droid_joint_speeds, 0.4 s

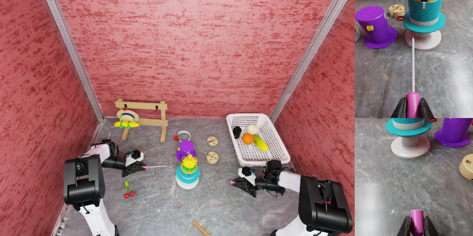R joints -13 95 39 -27 -62 -82, 272 -215 64, 25 84 -48, 96 -29 -1, 13. L joints 13 109 68 -58 60 104, 327 231 101, 11 -86 -51, -99 -10 -4, 14. Camera -97 72 888, 69 0 -72, 1 -100 2

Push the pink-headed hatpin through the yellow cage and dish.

[0.38, 0.06, 0.34, -0.09, 0.03, 0.21, 1.00, -0.13, 0.06, 0.26, -0.27, 0.04, 0.08, 1.00]
